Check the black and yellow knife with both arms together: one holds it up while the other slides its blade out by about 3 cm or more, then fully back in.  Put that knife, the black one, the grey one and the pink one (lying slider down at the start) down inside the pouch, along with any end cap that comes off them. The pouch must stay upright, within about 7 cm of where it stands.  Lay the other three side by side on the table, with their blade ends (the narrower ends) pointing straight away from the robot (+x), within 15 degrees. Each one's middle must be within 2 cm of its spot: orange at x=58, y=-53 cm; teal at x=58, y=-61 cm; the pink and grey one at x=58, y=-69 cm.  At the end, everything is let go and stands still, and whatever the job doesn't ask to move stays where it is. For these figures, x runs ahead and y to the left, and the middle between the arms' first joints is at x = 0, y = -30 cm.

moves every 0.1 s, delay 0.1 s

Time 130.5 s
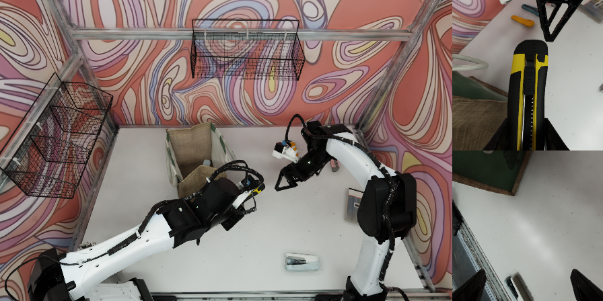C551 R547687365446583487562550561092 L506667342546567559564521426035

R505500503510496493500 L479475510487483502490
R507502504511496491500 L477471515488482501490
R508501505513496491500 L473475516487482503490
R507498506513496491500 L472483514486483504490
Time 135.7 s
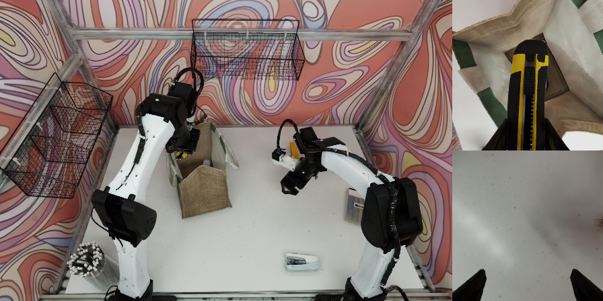C551 R557699374480597515565502576092 L468661381501596528598505480036

L517540518494499505500
L515536516495500504500
L512541511495501502500
L510544509495501500500
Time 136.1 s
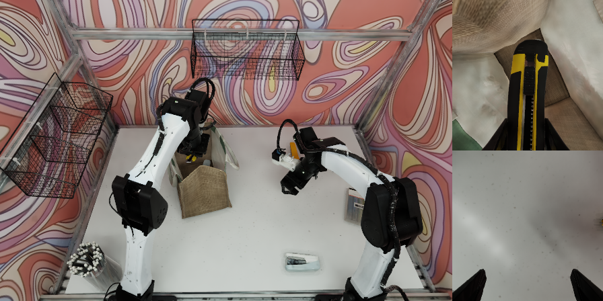C551 R557699374480597515565502576092 L473672386499598522598505480036

L509544506495502499500
L509548502495502496500
L509552500495503494500
L508550498495504494500
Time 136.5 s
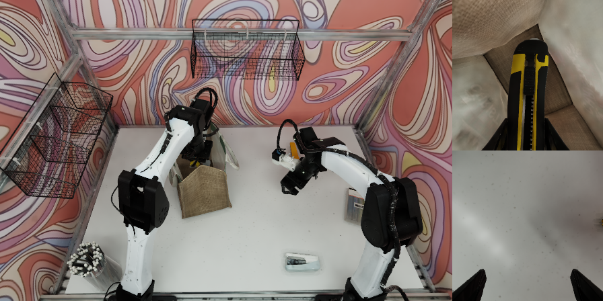C551 R557699374480597515565502576092 L474686386501599516598503479036

L507539500498504493500
L506532503501504493500
L504522502501503495500
L503521497499503497500
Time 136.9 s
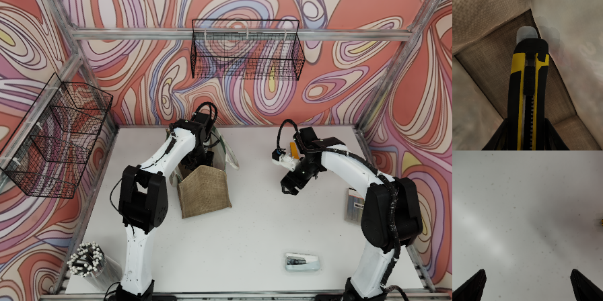C551 R557699374480597515565502576092 L476698387507599514597496478036

L502521493498503498500
L501520491497503498500
L499521489496503499500
L499519489496503499500
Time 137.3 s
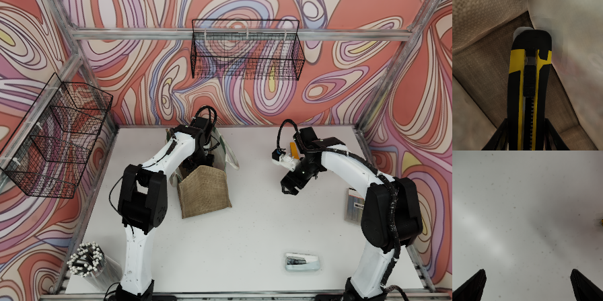C551 R557699374480597515565502576092 L476702388509598515597495478036

L499519488496503500500
L499516488496503500500
L499515487496503500500
L499515487496503500500
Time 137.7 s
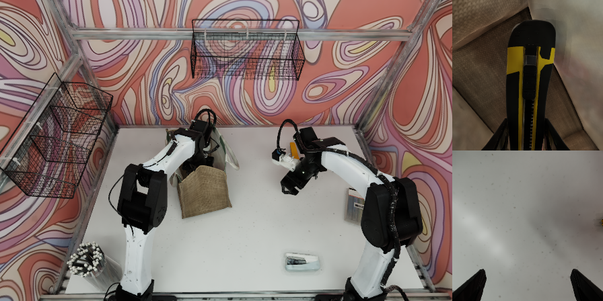C551 R557699374480597515565502576092 L476705388510598516597494477036

L499517487496502501500
L499518487496502501500
L498518487496502501500
L498517488496502501500
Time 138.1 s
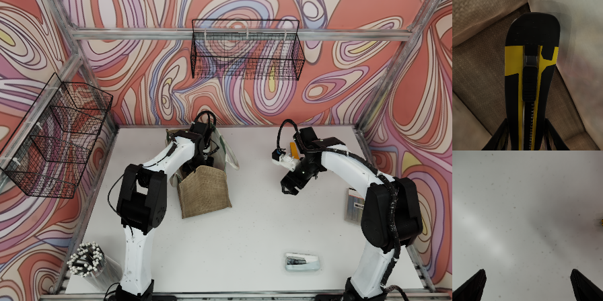C551 R557699374480597515565502576092 L476706387510598517597494477036

L498517488495502501500
L499517488495502501500
L499517488495502501500
L499517488495502501500
L498517488494502501500
L498516488494502501500
L498516488494502501500
L499510492495502501490
L500504496495502501490
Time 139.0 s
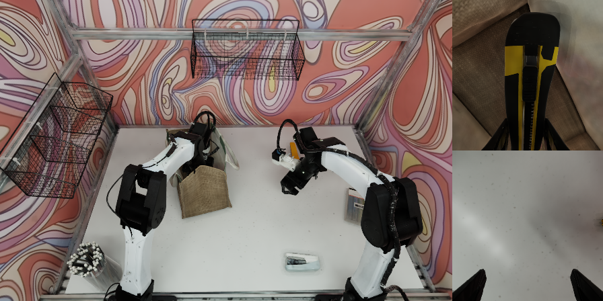C551 R557699374480597515565502576092 L476706387511598517597494477036

L499505496495502501515
L499505496495502501515
L499505495496502501511
L499506495496502501500
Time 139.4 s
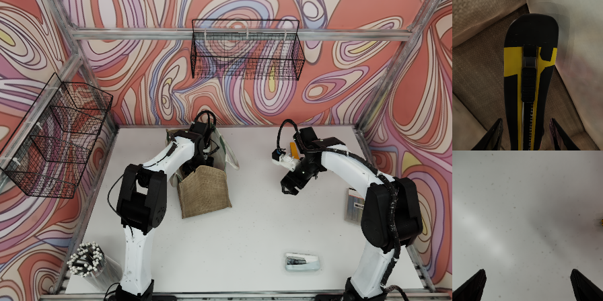C551 R557699374480597515565502576092 L476706387511598516597493476049

L499506495496502502500
L499506496496502502500
L499483496497501503500
L499459496499500504500
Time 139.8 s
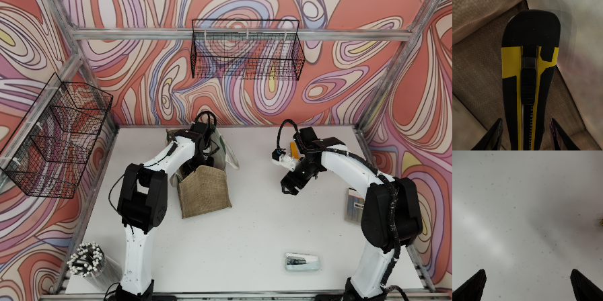C551 R557699374480597515565502576092 L476706387510599513597494476049

L497438499503498506500
L496430498504497509500
L490430492504496512500
L487432486503495513500
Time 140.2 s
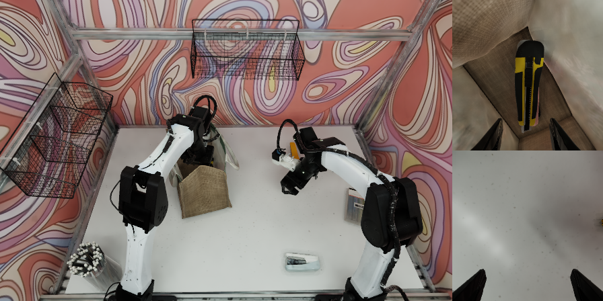C551 R557699374480597515565502576092 L476684391507597522597498476049

L480442476504496510500
L474449469504497506500
L470450463506499503500
L470436464512500500500
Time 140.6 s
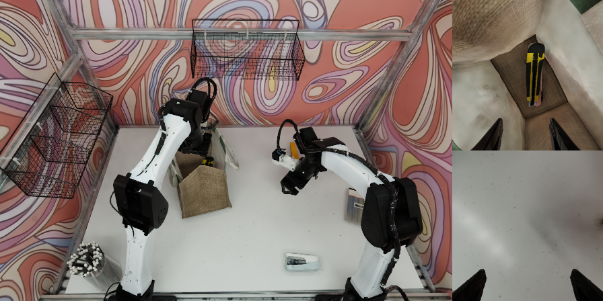C551 R557699374481597515565502576092 L473668385502597525597504478049

L467428467516500498500
L467429468517501497500
L478455477511501499500
L489479486505501500500
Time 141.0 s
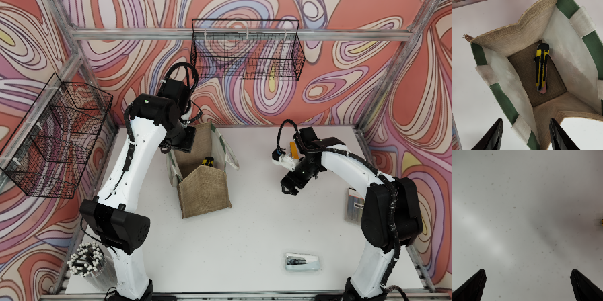C551 R557699374481597515565502576092 L463646376506591542598504479049

L498497494
L500502498
L500502499
L500502499
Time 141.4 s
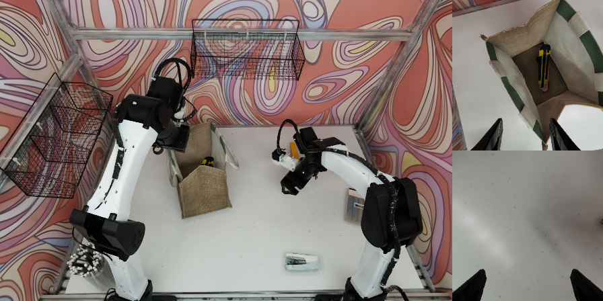C551 R557699374481597515565502576092 L462645375506590542598504478049

hold
hold
L500496500
L501496501
